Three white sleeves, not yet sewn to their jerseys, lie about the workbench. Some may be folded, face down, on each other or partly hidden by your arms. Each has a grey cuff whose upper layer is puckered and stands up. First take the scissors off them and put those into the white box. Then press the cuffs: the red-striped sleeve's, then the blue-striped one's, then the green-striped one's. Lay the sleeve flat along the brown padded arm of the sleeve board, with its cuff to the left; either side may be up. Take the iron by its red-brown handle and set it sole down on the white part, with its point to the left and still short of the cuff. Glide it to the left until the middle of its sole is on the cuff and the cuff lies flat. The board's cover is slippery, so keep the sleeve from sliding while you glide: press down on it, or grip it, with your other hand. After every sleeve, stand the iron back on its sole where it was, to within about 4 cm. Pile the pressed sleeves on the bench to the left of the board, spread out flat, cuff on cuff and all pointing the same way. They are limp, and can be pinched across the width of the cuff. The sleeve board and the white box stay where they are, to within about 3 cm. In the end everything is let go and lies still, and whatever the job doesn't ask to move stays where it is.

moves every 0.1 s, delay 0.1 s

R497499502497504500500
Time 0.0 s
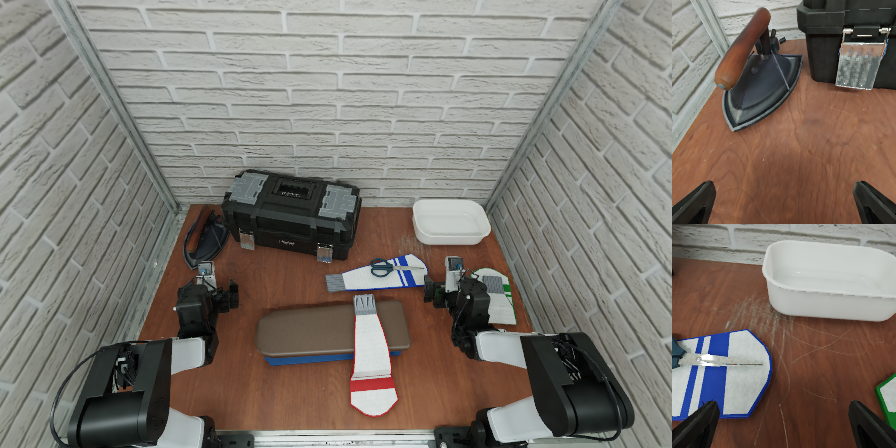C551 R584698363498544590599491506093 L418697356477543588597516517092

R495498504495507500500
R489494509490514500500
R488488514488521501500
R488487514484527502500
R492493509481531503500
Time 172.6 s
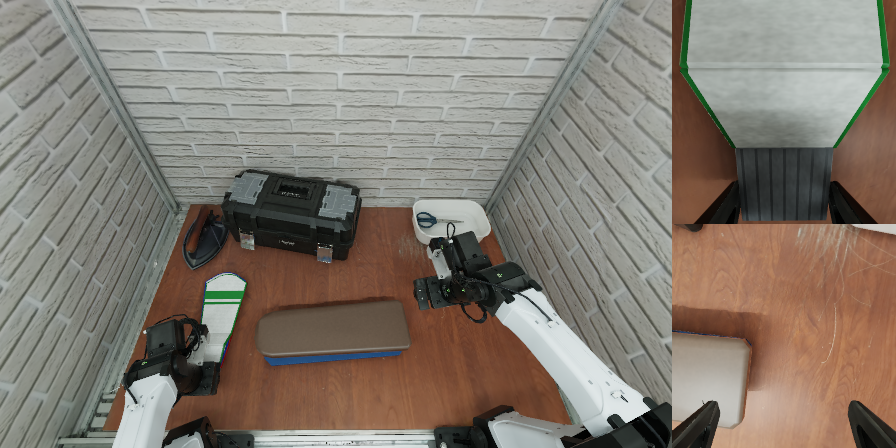C551 R565671337491591540597500523093 L425709296500598518600500502056

L499502500
hold
hold
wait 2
L501500495
L501500492498500499500
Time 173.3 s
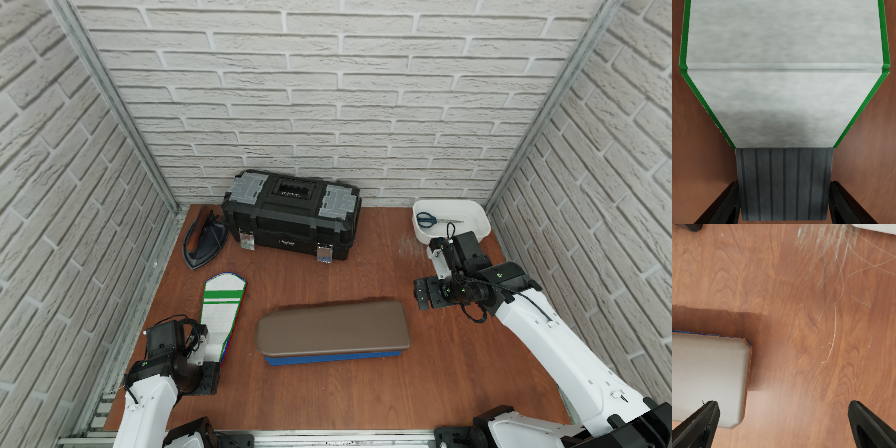C551 R565671337491591540597500523093 L425710296499598519600500503056

L501501492
L501500493
L502500495
L502500495
L502500496
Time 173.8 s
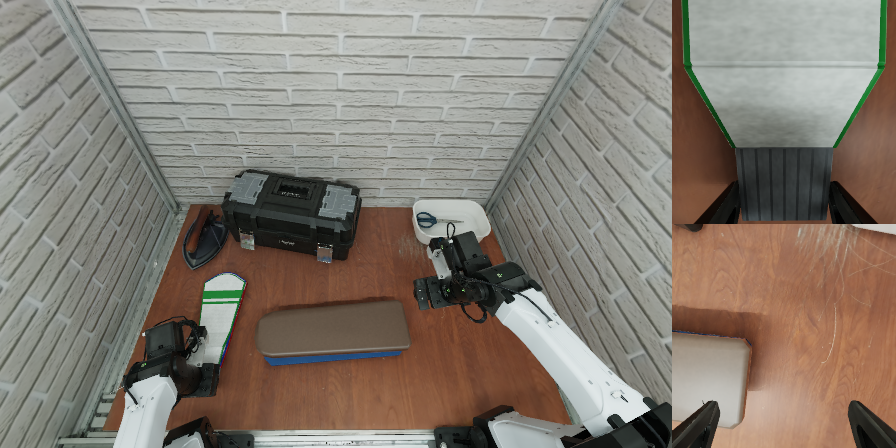C551 R565671337491591540597500523093 L424710295499598517600500504056

L502500496
L502499497
L502499498
L502499499
hold
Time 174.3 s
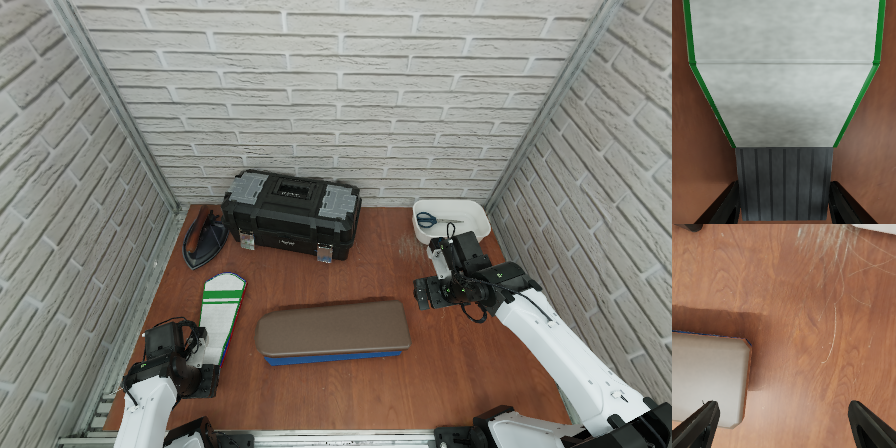C551 R565671337491591540597500523093 L425710294499599517600500503056

hold
hold
hold
hold
hold
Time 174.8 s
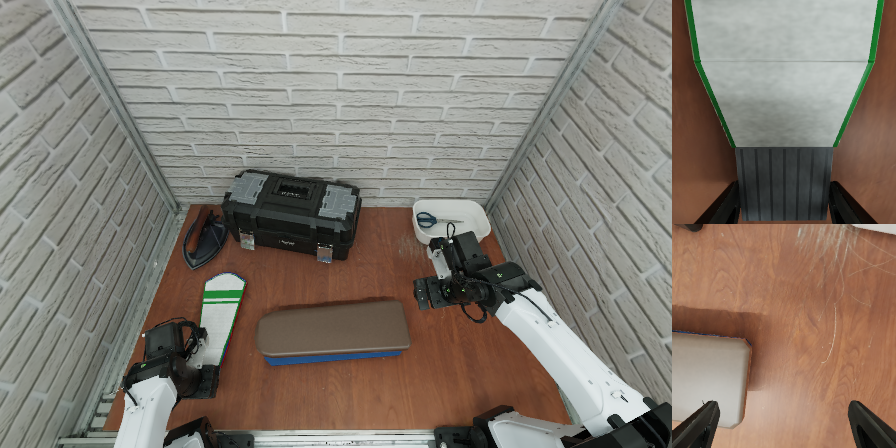C551 R565671337491591540597500523093 L425710294500599516600500503056

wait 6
L499500498499500501500
L500500494498500501500
L499500495
L499500495
L499500496498499501526
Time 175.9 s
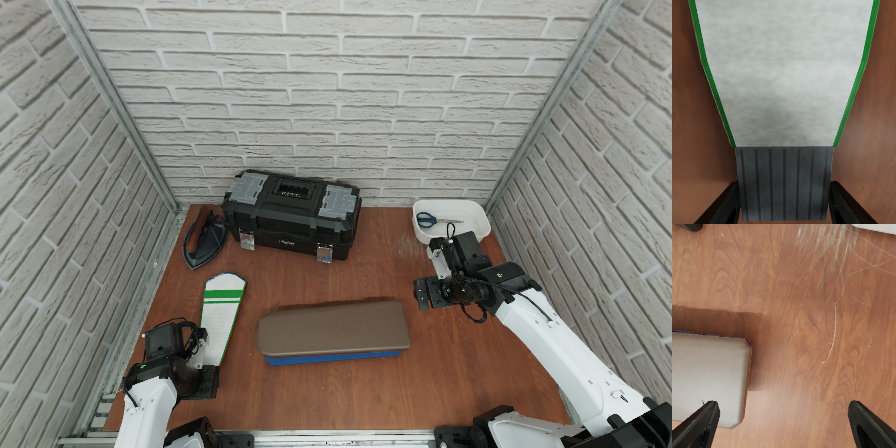C551 R565671337491591540597500523093 L425710294500599516600499503056

L499500497498500501526
L498500497499499501516
L498500498
L498500499
L498500499
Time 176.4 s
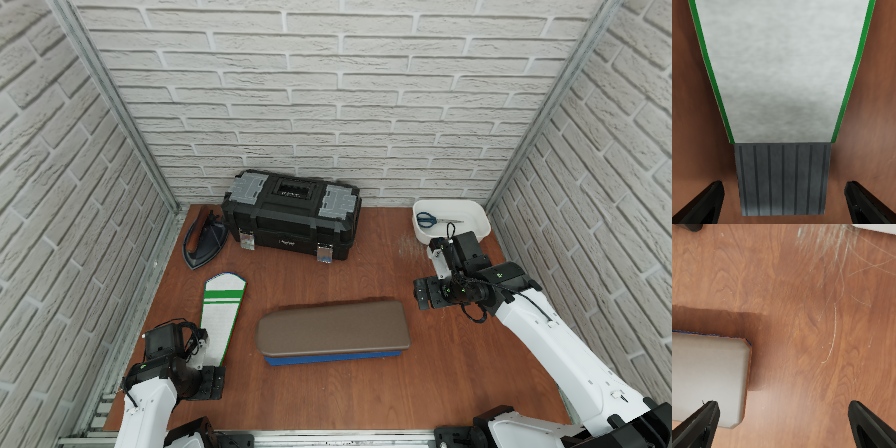C551 R565671337491591540597500523093 L425710293500599516600499503081

L498488499
L499476499
L499461506502500500500
L499453510504500500500
L501445520509500499506
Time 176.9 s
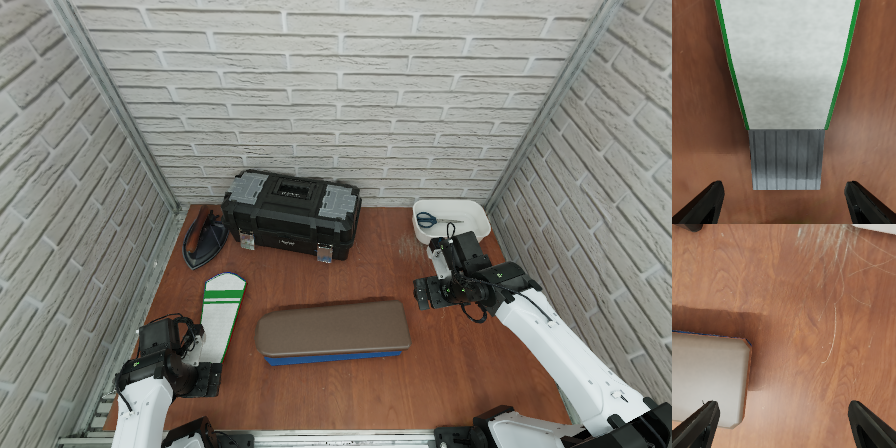C551 R565671337491591540597500523093 L424702294499598517600501503081

L502439528513500499506
L503436535516500498507
L505436539517500497500
L505448532514500497505
L505460527510499496500
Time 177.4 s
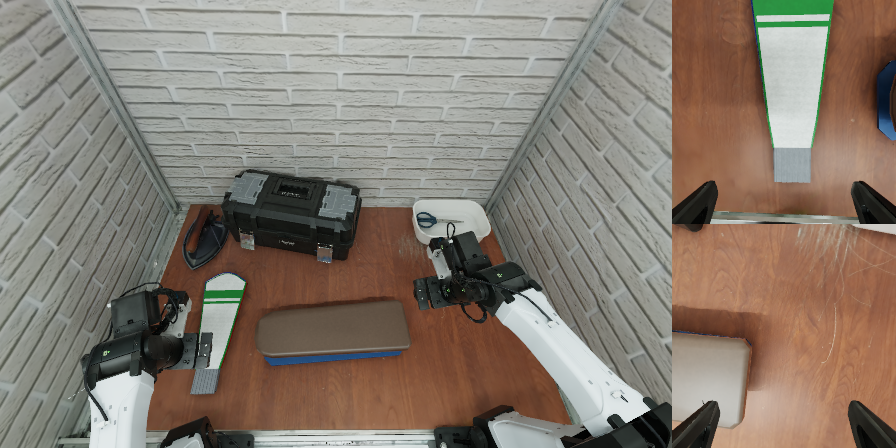C551 R565671337491591540597500523093 L423676307496593537600504503090

L505479516506499496500
L505490509503499496500
L505497505502500497500
L504497504502500498500
L504497505502500498500
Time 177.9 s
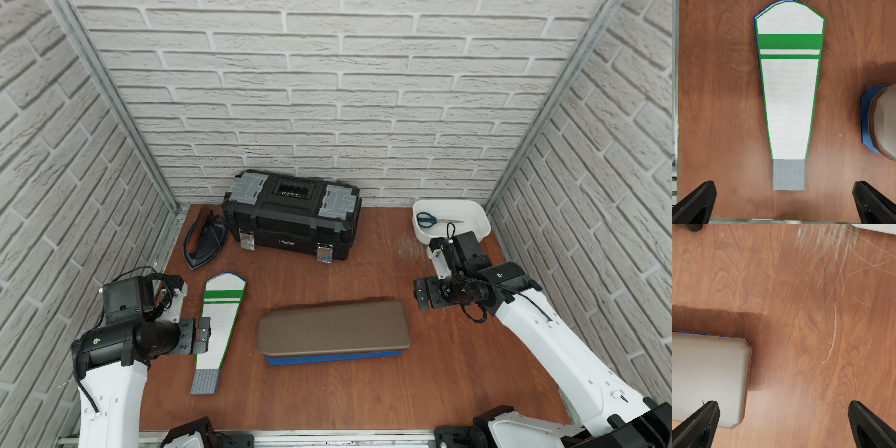C551 R565671337491591540597500523093 L423670311497591541600502504092

L503497505502500498500
L502497505
L501497504
L500497504
L500497503
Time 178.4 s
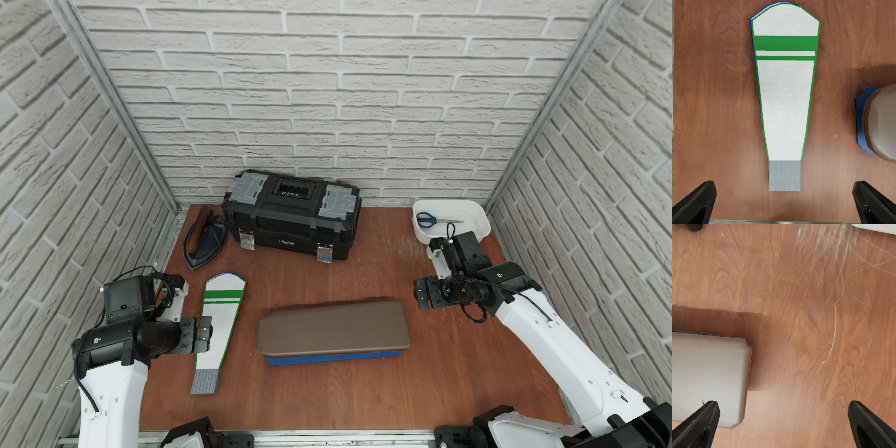C551 R565671337491591540597500523093 L424670311499591541600500504092

L499498503
L499499502
hold
hold
hold
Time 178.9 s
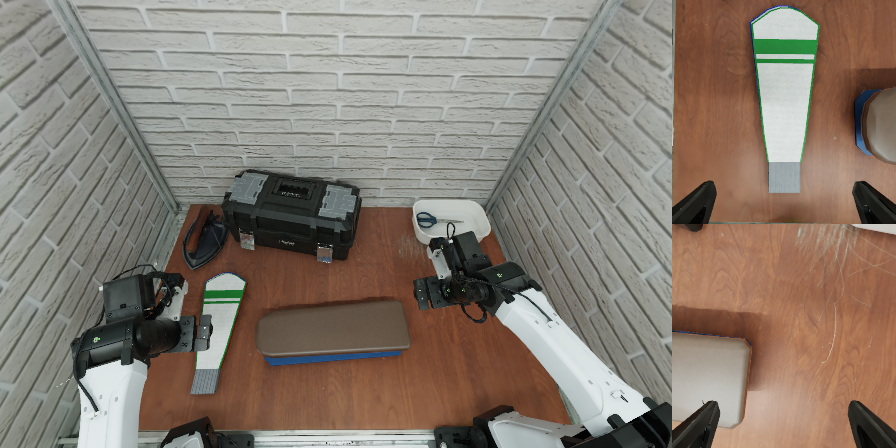C551 R565671337491591540597500523093 L424669312499591542600499504092

hold
hold
hold
hold
hold
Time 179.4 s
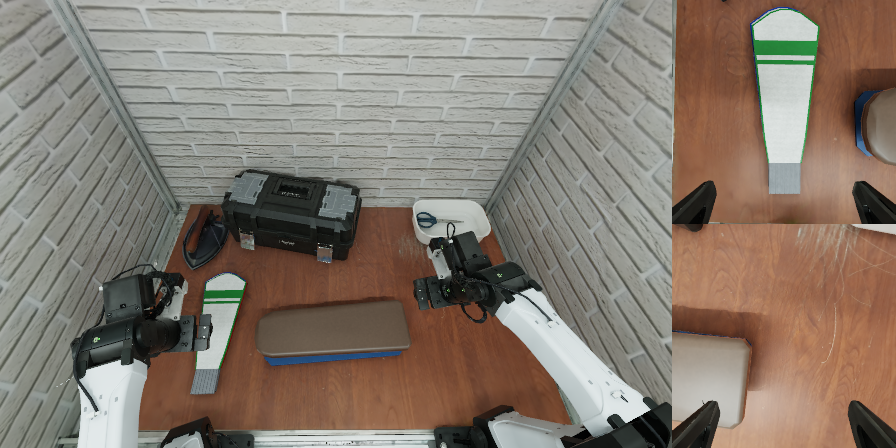C551 R565671337491591540597500523093 L424669312499591542600500504092

hold
hold
hold
hold
hold
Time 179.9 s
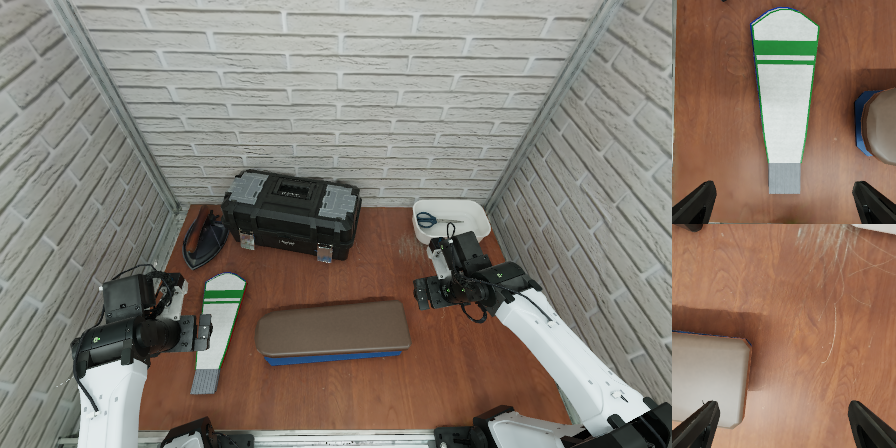C551 R565671337491591540597500523093 L424669312499591542600500504092

hold
hold
hold
hold
hold
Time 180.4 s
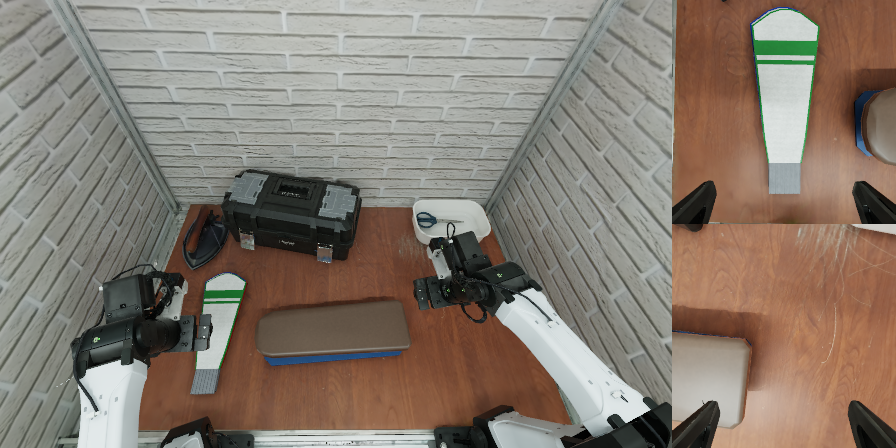C551 R565671337491591540597500523093 L424669312499591542600500504092

done
